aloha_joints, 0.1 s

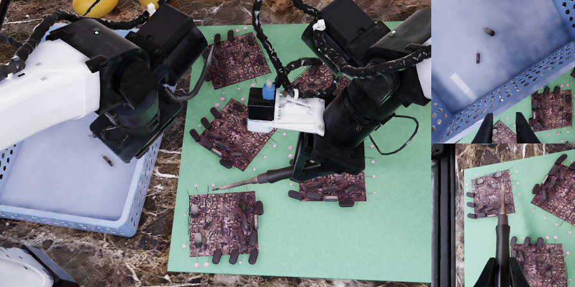R joints 43 94 63 -44 -27 -37, 191 -16 106, -16 49 -85, 98 -5 -21, 15. L joints -36 81 56 -59 -19 -86, 234 204 117, 26 21 -94, 77 -63 8, 26. Camera -121 -3 736, 48 14 -87, 7 -99 -12
[-0.631, 1.406, 0.975, -1.034, -0.336, -1.492, 0.27, 0.751, 1.640, 1.106, -0.770, -0.471, -0.645, 0.15]

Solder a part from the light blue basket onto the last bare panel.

[-0.345, 1.595, 1.029, -1.017, -0.271, -1.735, 0.28, 0.749, 1.636, 1.105, -0.776, -0.485, -0.652, 0.00]
